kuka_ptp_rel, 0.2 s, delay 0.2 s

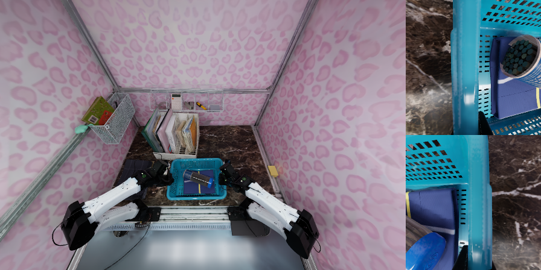R joints 39 49 30 -39 7 39, 188 -180 89, 47 23 -85, 3 -97 -24, 12. L joints -38 58 35 -42 6 -42, 172 145 84, 27 -35 -90, 0 -93 37, 12. Camera -120 -58 884, 64 0 -76, -1 -100 -1

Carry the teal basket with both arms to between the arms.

R: PTP_REL {A1 -0.58, A2 0.17, A3 -0.06, A4 0.25, A5 -0.40, A6 -0.27}
R: GRIP(0.0)
L: PTP_REL {A1 0.00, A2 0.01, A3 -0.04, A4 0.13, A5 -0.02, A6 0.01}
L: GRIP(0.4)
